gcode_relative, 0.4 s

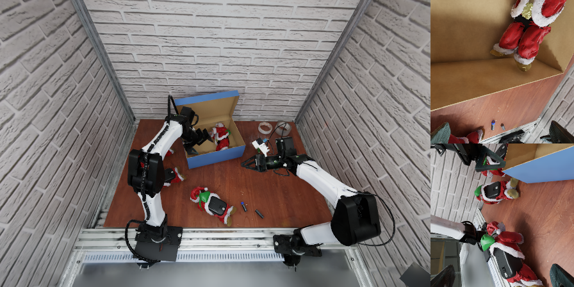R 274 -60 209, 1 92 -40, 41 -37 -84, 92. L 384 147 178, 15 -53 -83, 45 -71 54, 93. Camera -135 83 886, 61 1 -79, 7 -100 4

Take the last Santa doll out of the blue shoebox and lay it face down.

T1 G91 G1 X20.1 Y-12.9 Z10.3 A8.2 B5.0 C-3.7 S92.8
T2 G91 G1 X30.8 Y-16.8 Z-29.5 A0.2 B-8.2 C-5.9 S92.7
